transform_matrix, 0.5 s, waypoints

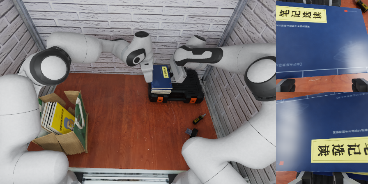R 593 -266 195, -4 35 -94, 99 10 0, 26. L 573 -116 215, 2 -19 -98, -100 -6 -1, 77. Camera -115 -40 891, 63 -1 -78, 1 -100 3
right matrix: -0.095 0.995 -0.038 0.593 0.932 0.102 0.349 -0.266 0.351 -0.002 -0.936 0.195; gripper: 0.026
left matrix: 0.061 -0.998 0.019 0.573 -0.979 -0.064 -0.192 -0.116 0.193 -0.007 -0.981 0.215; gripper: 0.077

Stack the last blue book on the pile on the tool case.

right matrix: -0.013 1.000 -0.011 0.619 0.921 0.016 0.389 -0.253 0.389 -0.005 -0.921 0.200
left matrix: -0.010 -1.000 0.009 0.612 -0.972 0.008 -0.233 -0.154 0.233 -0.011 -0.972 0.202; gripper: 0.078
